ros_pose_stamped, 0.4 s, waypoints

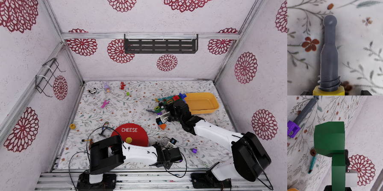R 378 -90 161, 80 33 -51, 34 45 83, 12. L 120 -69 18, 32 -26 -91, -62 -78 0, 54. Camera -129 61 885, 64 -1 -77, -1 -100 0
right_pose: {position: {x: 0.3775, y: -0.0900, z: 0.1607}, orientation: {x: 0.376, y: 0.783, z: 0.368, w: 0.331}}
right_gripper: {position: 0.0120}
left_pose: {position: {x: 0.1200, y: -0.0687, z: 0.0180}, orientation: {x: 0.924, y: -0.321, z: 0.197, w: 0.070}}
left_gripper: {position: 0.0543}

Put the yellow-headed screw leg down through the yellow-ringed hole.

right_pose: {position: {x: 0.3775, y: -0.0900, z: 0.1606}, orientation: {x: 0.375, y: 0.784, z: 0.368, w: 0.332}}
right_gripper: {position: 0.0000}
left_pose: {position: {x: 0.1236, y: -0.0669, z: 0.0170}, orientation: {x: 0.924, y: -0.321, z: 0.196, w: 0.069}}
left_gripper: {position: 0.0537}
